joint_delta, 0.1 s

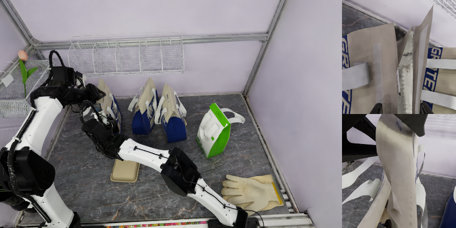R joints 61 142 128 -7 44 14, 424 218 209, 93 25 -26, 26 -97 1, 13. L joints -1 106 108 -47 20 -28, 499 240 267, 64 -36 -68, 13 -83 55, 39. Camera -88 -67 824, 64 -1 -77, -4 -100 -2

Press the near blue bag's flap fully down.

R500500500500500500496 L505485502497520500501
